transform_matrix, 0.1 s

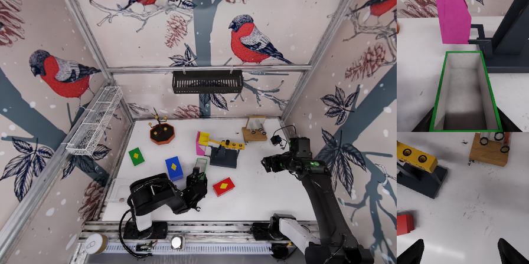R 262 -294 220, 57 15 -81, 26 -96 1, 84. L 267 52 45, 91 -19 -37, -19 -98 4, 61. Camera -121 34 899, 64 2 -77, 1 -100 -2
right matrix: 0.779 0.263 0.570 0.262 0.219 -0.965 0.146 -0.294 0.588 0.011 -0.809 0.220; gripper: 0.084
left matrix: 0.376 -0.186 0.908 0.267 -0.030 -0.982 -0.188 0.052 0.926 0.043 -0.375 0.045; gripper: 0.061

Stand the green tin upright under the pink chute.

right matrix: 0.795 0.261 0.547 0.256 0.216 -0.965 0.148 -0.294 0.567 0.001 -0.824 0.215; gripper: 0.085
left matrix: 0.377 -0.159 0.913 0.266 -0.062 -0.987 -0.146 0.061 0.924 -0.002 -0.382 0.038; gripper: 0.050
